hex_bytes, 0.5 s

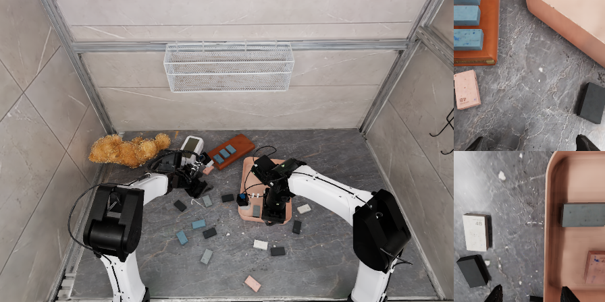R 136 798 400, -8 100 -2, 16 3 99, 44. L -87 819 552, 60 69 41, 59 -4 -81, 65. Camera 885, 0 76 65, 100 1 0

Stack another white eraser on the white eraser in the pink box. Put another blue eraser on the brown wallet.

8656A781480279E81F83B5D999864C7BB7EC81B4B7
